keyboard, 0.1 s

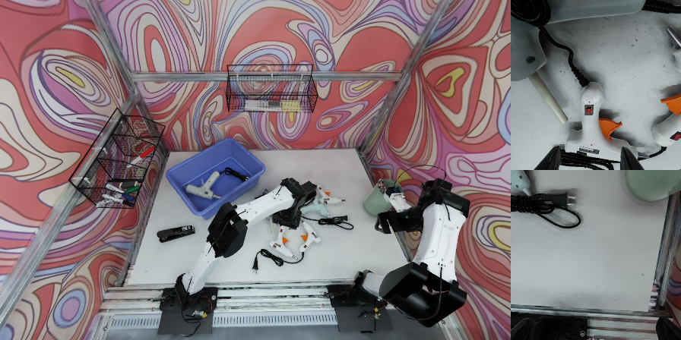R 472 690 309, -2 98 20, 100 0 9, 93. L 115 799 362, -3 100 -2, 95 2 -31, 47. Camera 886, 0 77 63, 100 0 0

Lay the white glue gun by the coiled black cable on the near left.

L> a1 f12 x1
